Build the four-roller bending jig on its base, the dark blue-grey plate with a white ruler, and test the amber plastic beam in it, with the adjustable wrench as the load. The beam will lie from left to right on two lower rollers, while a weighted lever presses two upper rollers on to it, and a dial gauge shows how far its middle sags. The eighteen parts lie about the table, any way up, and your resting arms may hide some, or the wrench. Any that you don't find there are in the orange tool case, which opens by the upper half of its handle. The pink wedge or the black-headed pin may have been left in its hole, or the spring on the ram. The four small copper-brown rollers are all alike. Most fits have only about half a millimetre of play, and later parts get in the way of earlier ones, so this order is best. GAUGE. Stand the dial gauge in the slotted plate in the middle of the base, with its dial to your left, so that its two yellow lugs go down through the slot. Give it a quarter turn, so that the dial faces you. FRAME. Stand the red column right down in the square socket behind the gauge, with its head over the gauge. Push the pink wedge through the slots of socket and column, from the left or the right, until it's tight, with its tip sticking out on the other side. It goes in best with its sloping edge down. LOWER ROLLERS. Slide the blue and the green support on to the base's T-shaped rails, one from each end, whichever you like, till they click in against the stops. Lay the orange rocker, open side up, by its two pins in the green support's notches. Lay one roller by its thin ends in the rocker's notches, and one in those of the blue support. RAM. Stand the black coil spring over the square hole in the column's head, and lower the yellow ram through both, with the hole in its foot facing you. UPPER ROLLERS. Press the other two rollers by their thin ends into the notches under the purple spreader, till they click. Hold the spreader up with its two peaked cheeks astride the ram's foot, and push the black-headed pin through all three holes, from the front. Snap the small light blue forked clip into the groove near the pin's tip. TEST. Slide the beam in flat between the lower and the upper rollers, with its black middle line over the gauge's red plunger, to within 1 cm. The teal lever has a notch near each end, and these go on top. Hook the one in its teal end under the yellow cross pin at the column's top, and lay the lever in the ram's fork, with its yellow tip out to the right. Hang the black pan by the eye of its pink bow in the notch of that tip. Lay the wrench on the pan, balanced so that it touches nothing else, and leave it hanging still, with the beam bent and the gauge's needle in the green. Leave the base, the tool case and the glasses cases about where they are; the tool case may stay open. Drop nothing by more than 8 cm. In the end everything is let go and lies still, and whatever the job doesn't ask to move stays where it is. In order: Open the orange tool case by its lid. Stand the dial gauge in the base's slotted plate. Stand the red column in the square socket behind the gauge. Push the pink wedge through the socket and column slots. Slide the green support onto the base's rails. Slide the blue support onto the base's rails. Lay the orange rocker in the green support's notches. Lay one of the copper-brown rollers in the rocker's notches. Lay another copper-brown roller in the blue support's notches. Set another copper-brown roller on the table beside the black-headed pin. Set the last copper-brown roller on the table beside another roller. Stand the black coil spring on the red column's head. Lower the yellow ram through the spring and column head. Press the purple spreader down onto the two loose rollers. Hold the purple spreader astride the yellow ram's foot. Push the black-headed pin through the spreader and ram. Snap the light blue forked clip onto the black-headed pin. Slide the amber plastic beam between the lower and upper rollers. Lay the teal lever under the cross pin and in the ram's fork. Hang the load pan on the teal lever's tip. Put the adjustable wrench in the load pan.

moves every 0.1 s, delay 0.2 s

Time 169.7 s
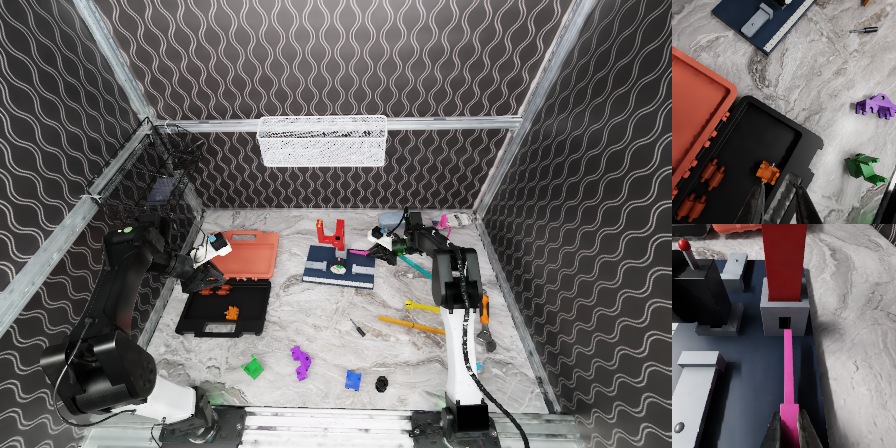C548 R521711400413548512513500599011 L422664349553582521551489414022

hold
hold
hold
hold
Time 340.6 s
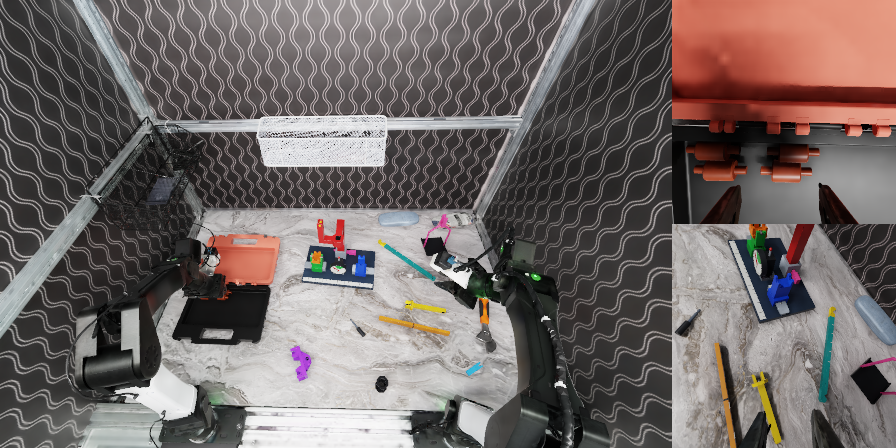C548 R561664348446566553549473583029 L401705361499595531600501500053

L502506499502504500500
L502506499502504500500
L502506501502503500500
L503507501501503499500
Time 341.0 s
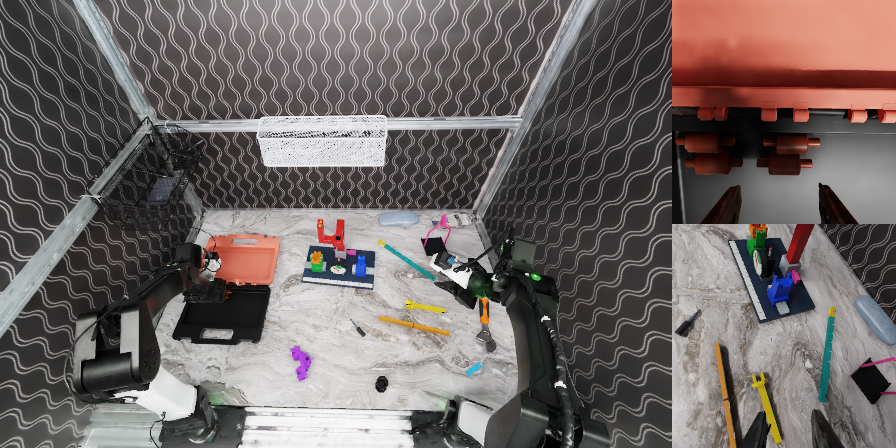C548 R561664348446566553549473583029 L401706359499595531600502498053

L503505502501503499500
L502504502
L503504501
L503505501
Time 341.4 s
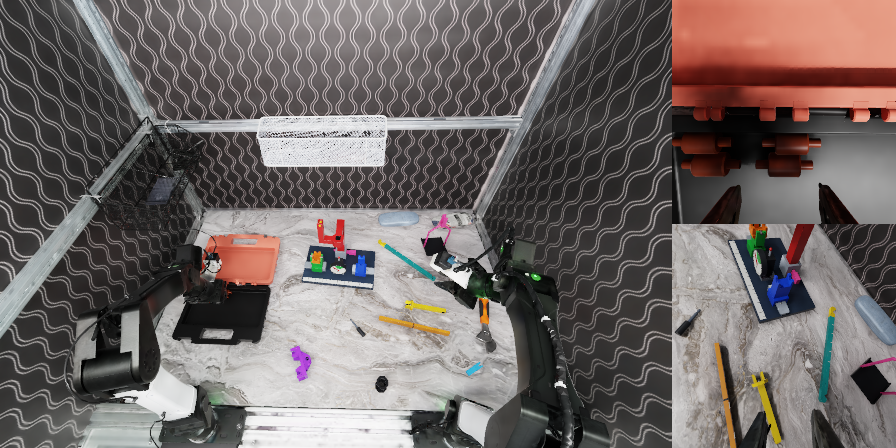C548 R561664348446566553549473583029 L401707359499595531600502498053

L503505501
L503505501
L502504500
L502504500
L501503500
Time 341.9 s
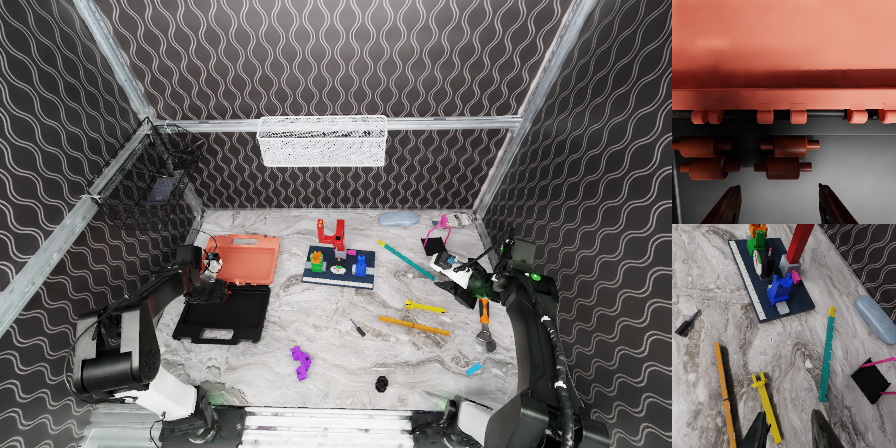C548 R561664348446566553549473583029 L401707359500595532600501496053

L500503499
L500503499
L500503499
L500502499
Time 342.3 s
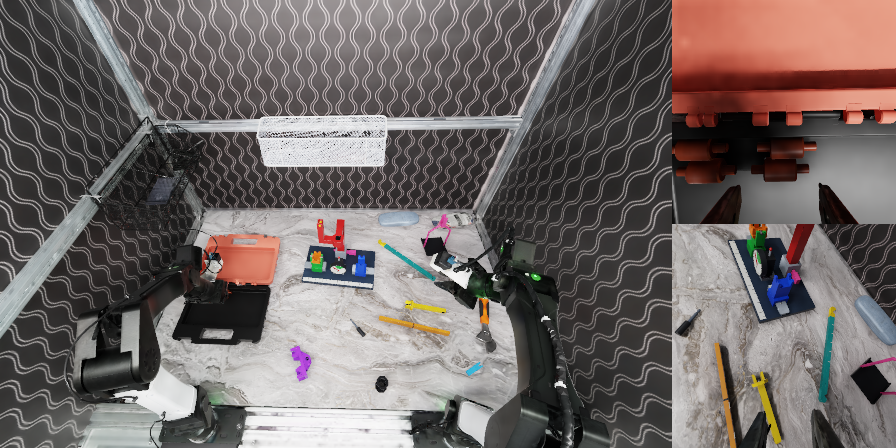C548 R561664348446566553549473583029 L402708359501595532600501495053

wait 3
L500503501
L500505503501500501500
L500505503
L501505503
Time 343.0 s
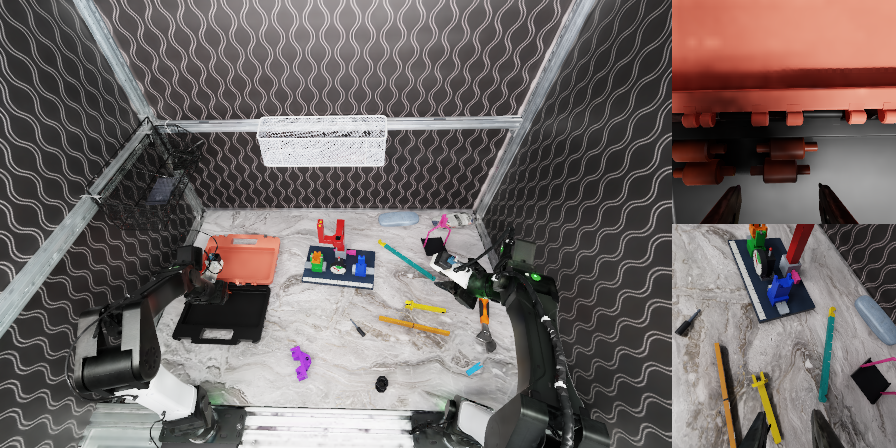C548 R561664348446566553549473583029 L402709359501595532600501495053

L501505504
L501506504
L501508504
L501508504
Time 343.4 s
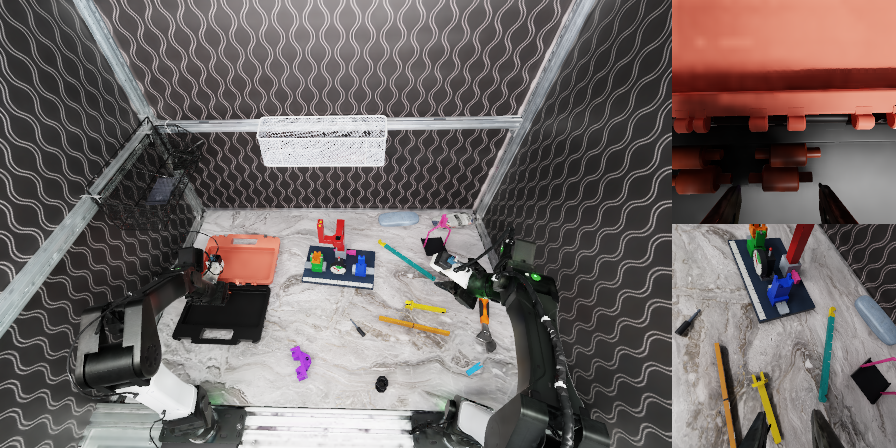C548 R561664348446566553549473583029 L402711359501595532600501495053

L500507504
L500507503
L500507503500500501500
L501505502
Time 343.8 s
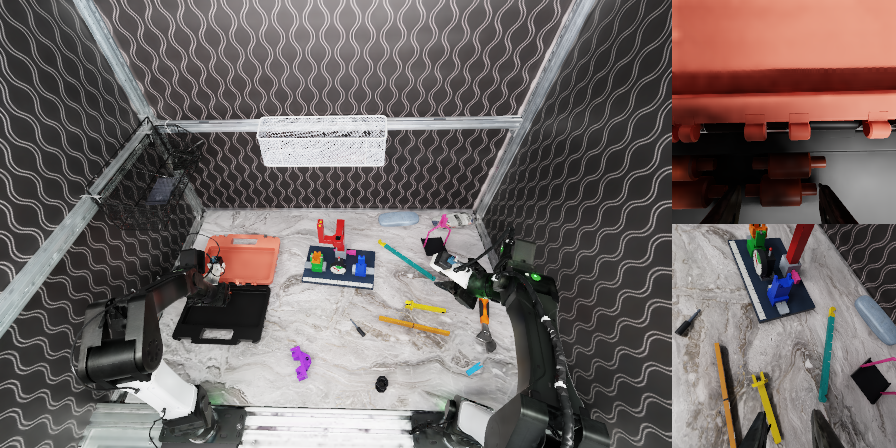C548 R561664348446566553549473583029 L401713360501595532600501495053

L501503502
L501501502
hold
hold
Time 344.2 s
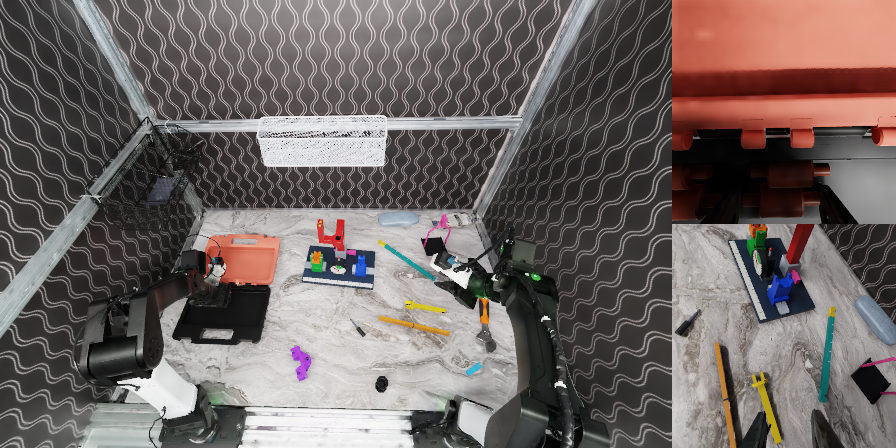C548 R561664348446566553549473583029 L401715360501595532600501495053

hold
L501501501500500500460
L501501500500500500460
L500501500500500500460
L499501500500500501460
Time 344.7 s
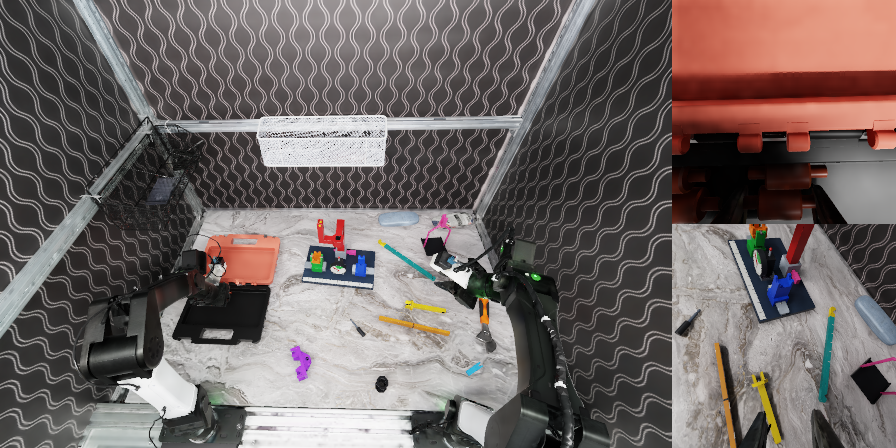C548 R561664348446566553549473583029 L402715360501595532600501495043

L499501500500500501460
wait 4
L501497497499500500490
L501494494498500500490
L502484493497500499490
L503475492497501499490
L510465496500505497490
L515457504505509496490
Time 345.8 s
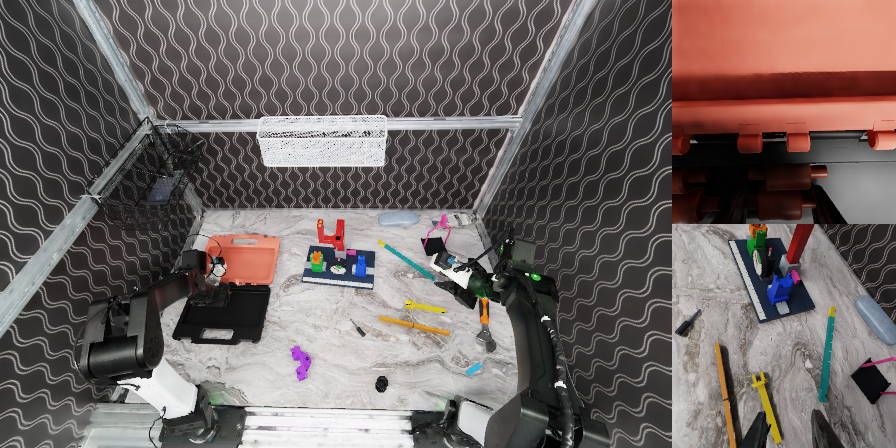C548 R561664348446566553549473583029 L402715359501596530600501495043

L526454514510515493490
L534456519512520490490
L540461520512524489490
L542463520513525488490
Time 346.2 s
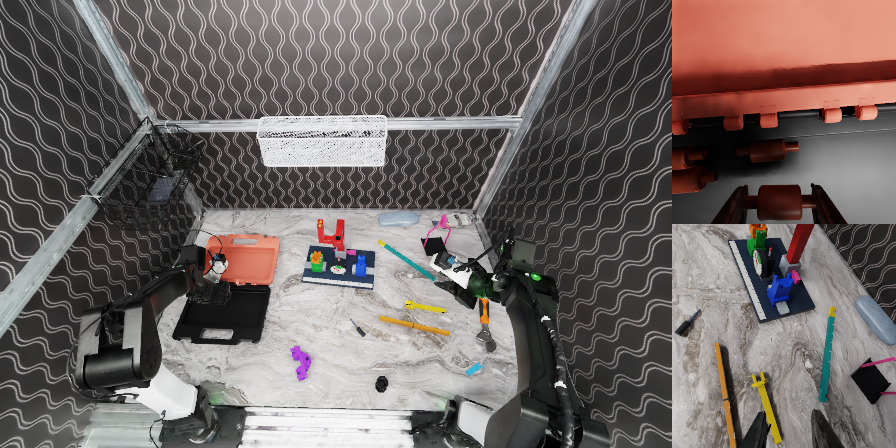C548 R561664348446566553549473583029 L409706361510594533598496482043

L543464520513526488490
L544464521514526487490
L544465521514526487490
L545469520513526487490
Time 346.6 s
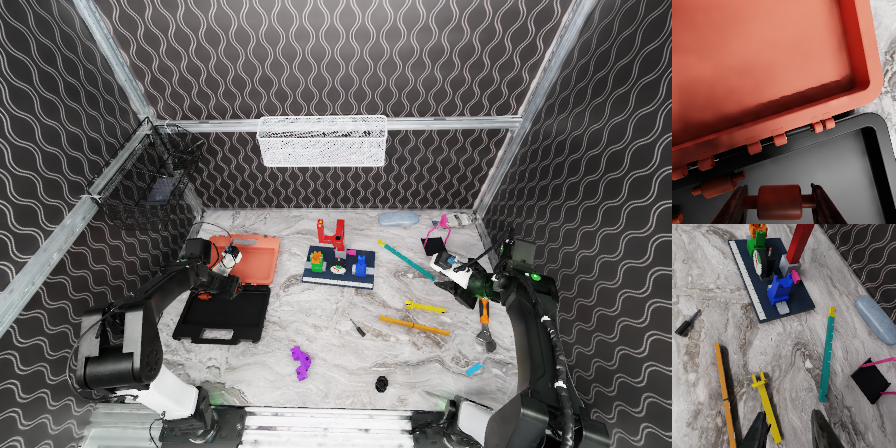C548 R561664348446566553549473583029 L419701365525590536592490462043

L545472519512526487490
L544473519513526486490
L544472519513526486490
L544472519514526486490
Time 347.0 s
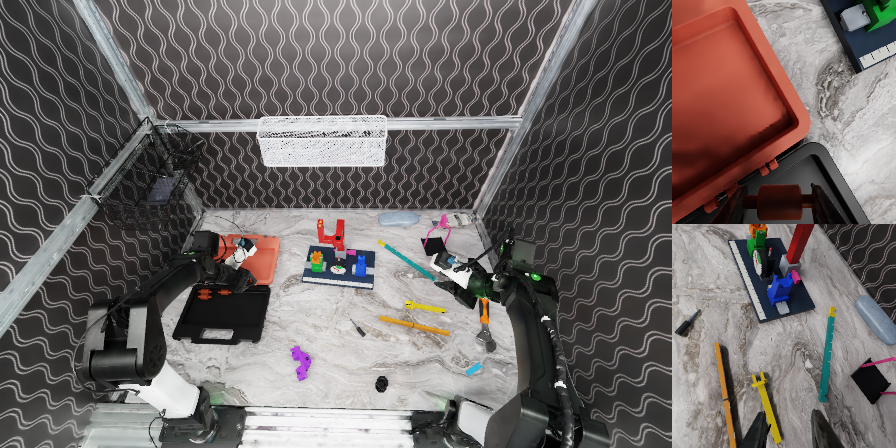C548 R561664348446566553549473583029 L431697369543583535579484441043

L545472519514526486490
L545472518514527485490
L544473518514526485490
L543473517514526485490
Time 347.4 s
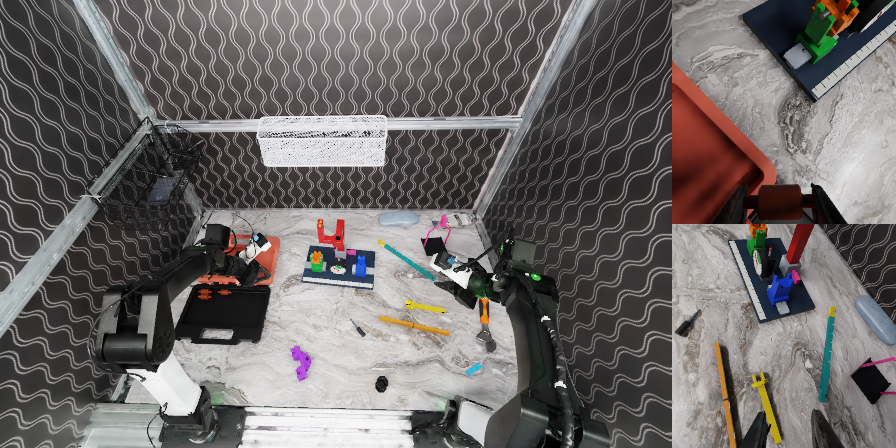C548 R561664348446566553549473583029 L443695374559575530562482424043

L543474514513526485490
L543475513513527485490
L543476511512527485490
L542478508511527484490
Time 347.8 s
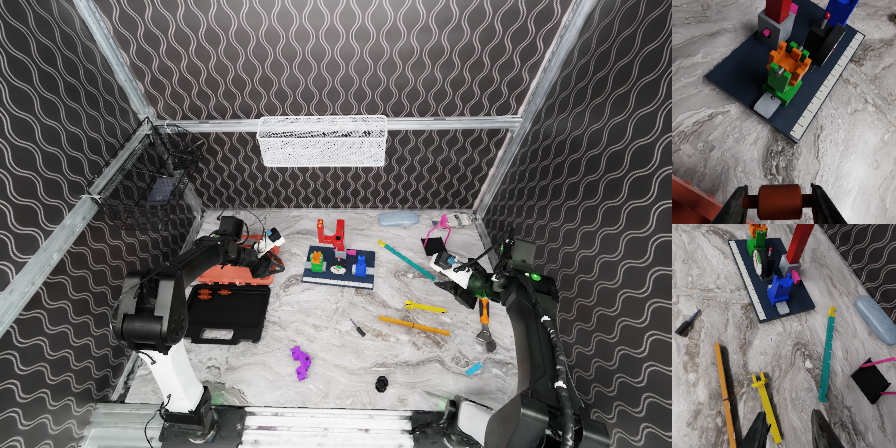C548 R561664348446566553549473583029 L454693379572566521540485410043

L541479506510526484490
L540480505509525484490
L537481505508524485490
L534481504507522486490
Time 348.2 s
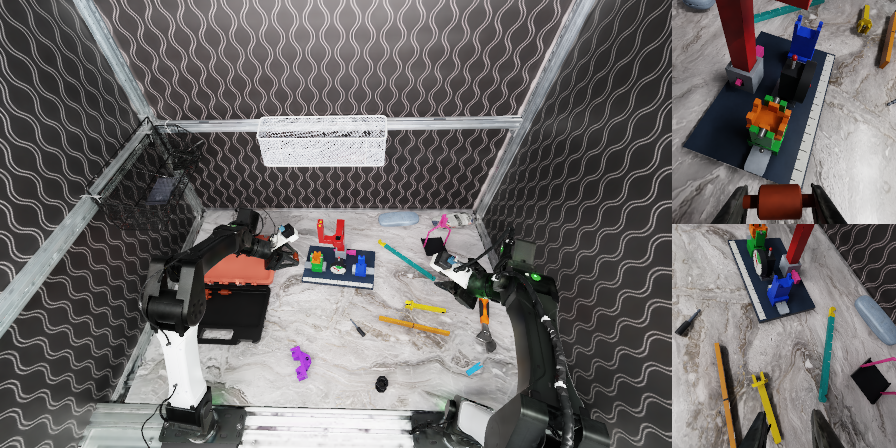C548 R561664348446566553549473583029 L468693385583556506513491401043

L523481499504516488490
L519483498503513489490
L516484498503512490490
L515484501503510491490
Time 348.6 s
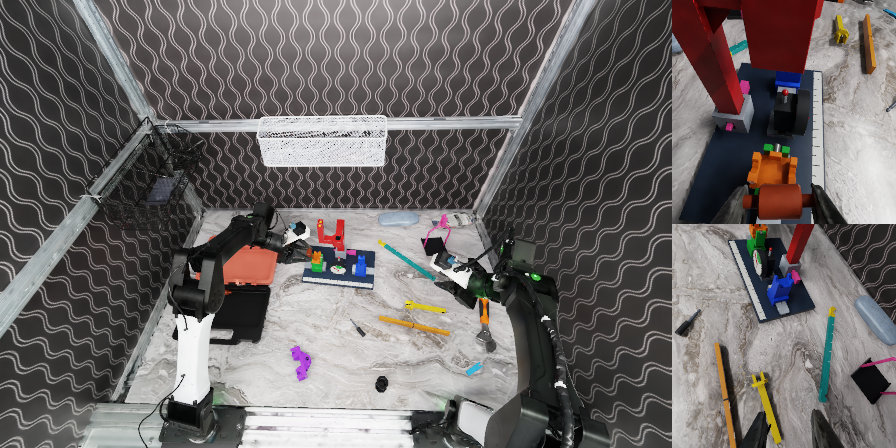C548 R561664348446566553549473583029 L475693387586551497499496400043

L513488500502508491490
L510490498501506492490
L508490499501505493490
L506490499500504493490
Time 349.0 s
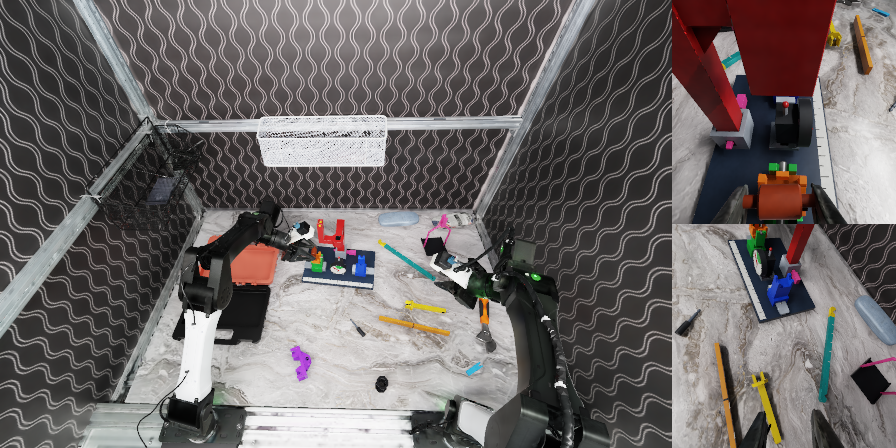C548 R561664348446566553549473583029 L478694389587548492491500400043

L505490499500503493490
L504490498500502494490
L503491497499502494490
L503492496498502494490
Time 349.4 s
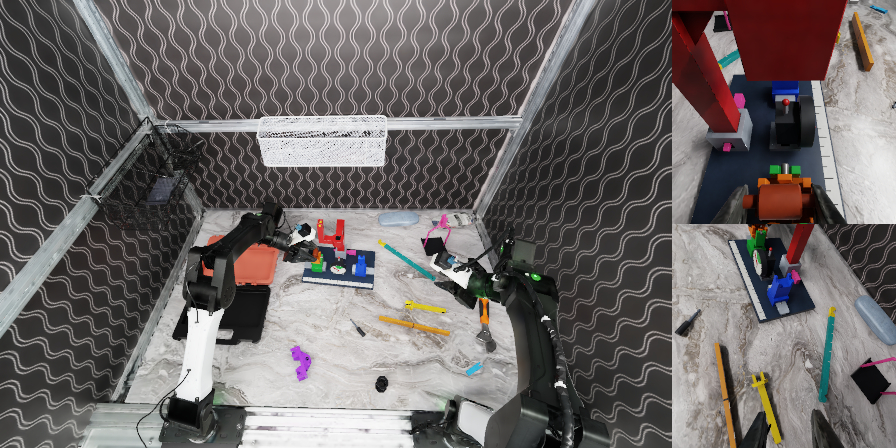C548 R561664348446566553549473583029 L479696389587548492490501400043

L503492496498502494490
L503492496498502494490
L503491496498502494490
L502491496499502495490
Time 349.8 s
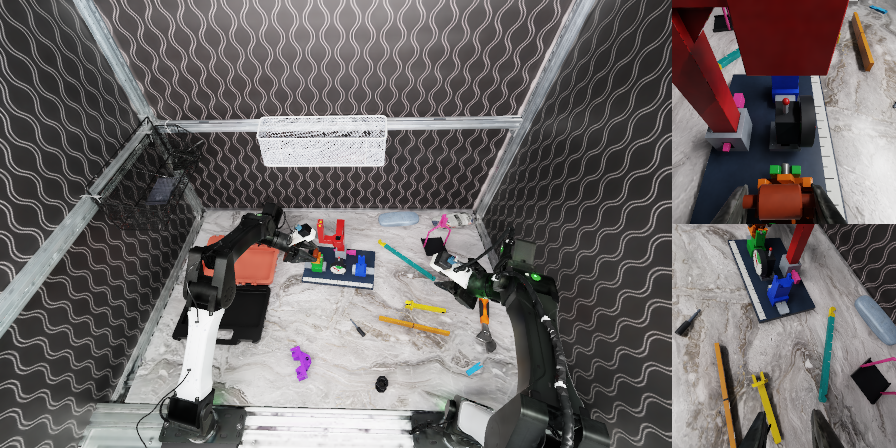C548 R561664348446566553549473583029 L479696389588548491490501401043

L502490496499501495490
L502490496499501495490
L502491496498501495490
L501491498499501496490
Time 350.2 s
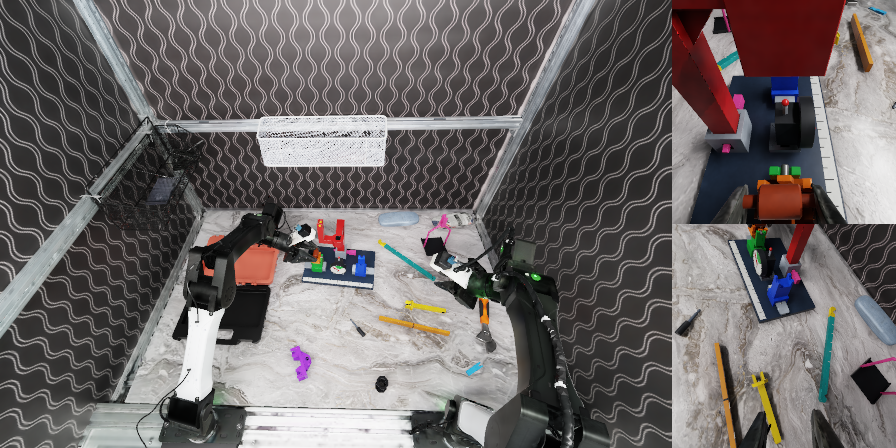C548 R561664348446566553549473583029 L479696389588546491489500401043

L501492499
L500494500
L500496501
L500496501
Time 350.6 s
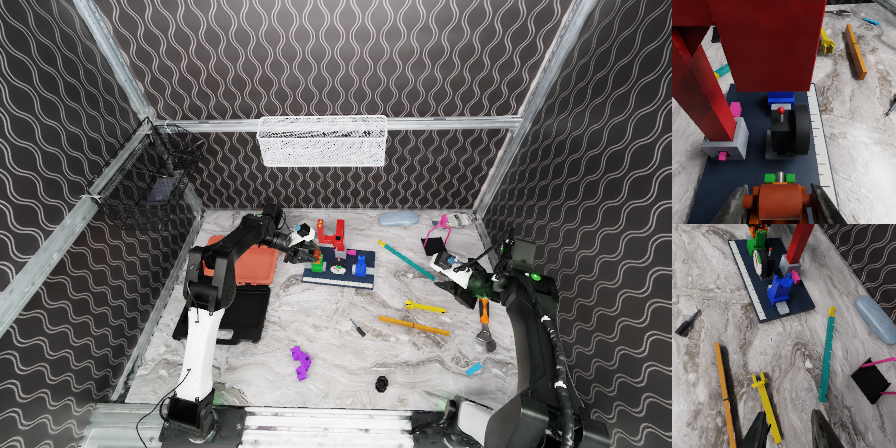C548 R561664348446566553549473583029 L480695388590543489488500401043

L500497502
L500497502
L499498502
L500499501
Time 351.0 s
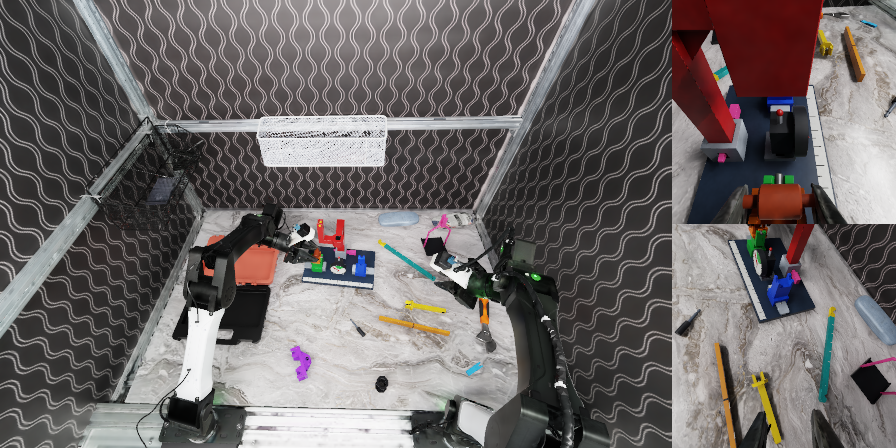C548 R561664348446566553549473583029 L480694388590543489488500401043

L500500500
hold
L499501501
L498502501500499501490
L497503502
L497505502499499501490
L498507501
L498508501
L498509501498499501490
L498510501
L498510501497499502490
L498510501497499502490
L498510501
L498510500
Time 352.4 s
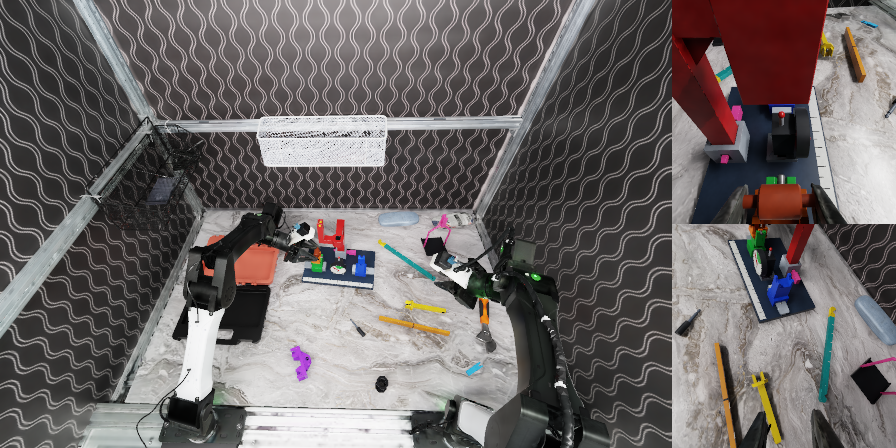C548 R561664348446566553549473583029 L480694389590543489488500401043

L498510500
L498509500
L498507500
L498504500
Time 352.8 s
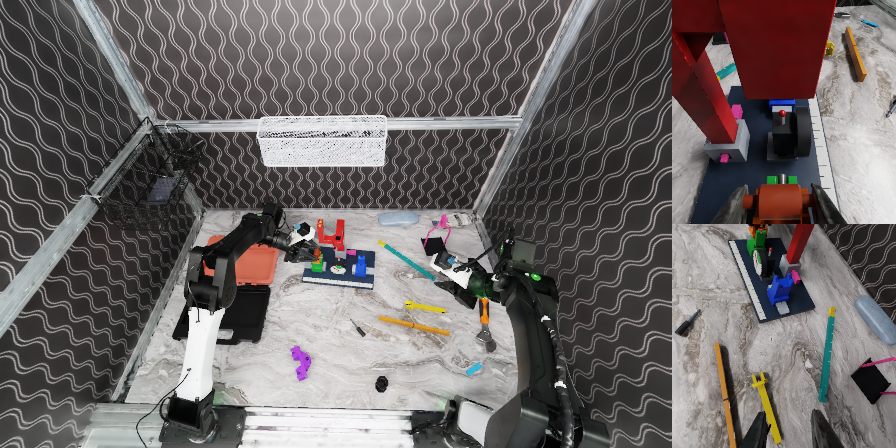C548 R561664348446566553549473583029 L480695389590543489488499401043

L498502500
hold
hold
hold
